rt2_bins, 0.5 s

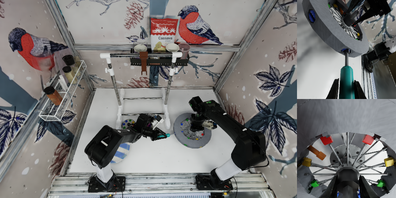R 288 -220 130, 2 0 -100, -99 15 -2, 32. L 245 -31 110, -10 -94 -33, -71 -17 69, 21. Camera -93 87 894, 63 -2 -77, -1 -100 1

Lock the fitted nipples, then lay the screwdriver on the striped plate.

0 128 128 128 127 128 128 255 127 128 129 146 59 128 255
